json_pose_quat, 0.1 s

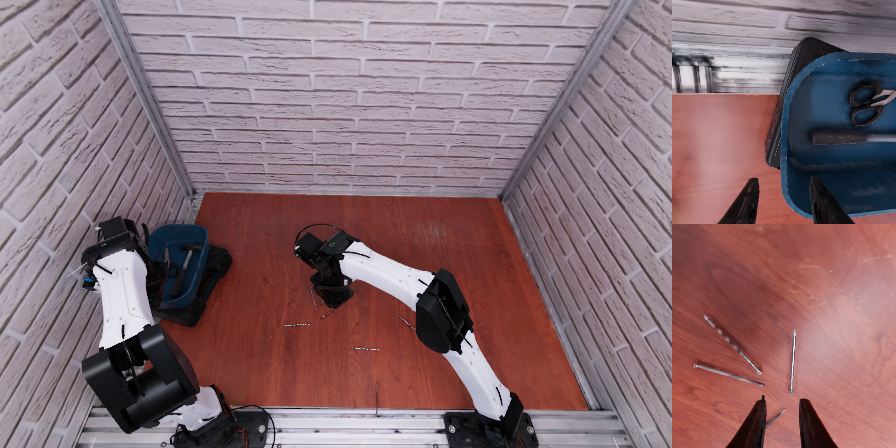R 295 66 60, 2 4 -100, -77 -64 -4, 22. L 249 483 166, 13 21 -97, 99 2 13, 36. Camera -106 74 887, 63 -2 -78, 0 -100 3
{"right": {"position": [0.295, 0.066, 0.060], "rotation": [0.022, -0.906, 0.423, 0.002], "gripper": 0.022}, "left": {"position": [0.249, 0.483, 0.166], "rotation": [0.028, -0.689, -0.714, -0.120], "gripper": 0.036}}

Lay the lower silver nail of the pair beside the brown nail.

{"right": {"position": [0.290, 0.062, 0.041], "rotation": [-0.007, -0.903, 0.429, 0.002]}}
